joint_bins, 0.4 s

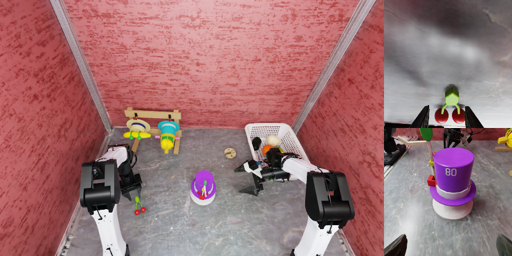R joints 1 110 71 -56 -70 -96, 322 -141 132, -4 93 -36, 100 5 1, 90. L joints 8 119 81 -74 7 -17, 287 326 33, -35 -17 -92, 44 -90 0, 34. Camera -97 72 888, 69 0 -72, 1 -100 2

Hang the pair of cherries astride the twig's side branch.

128 128 128 128 128 128 255 128 129 121 136 128 128 95
